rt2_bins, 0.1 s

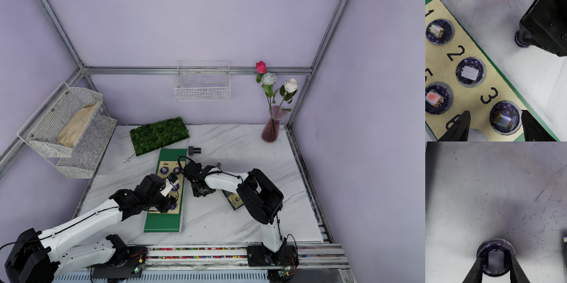R 279 -20 27, 27 5 -96, 24 -97 2, 30. L 213 123 102, 43 -36 -83, -65 -76 -1, 57. Camera -126 -59 897, 63 -1 -77, -1 -100 0

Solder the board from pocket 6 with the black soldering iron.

0 128 128 135 130 126 128 172 128 128 128 128 128 128 98
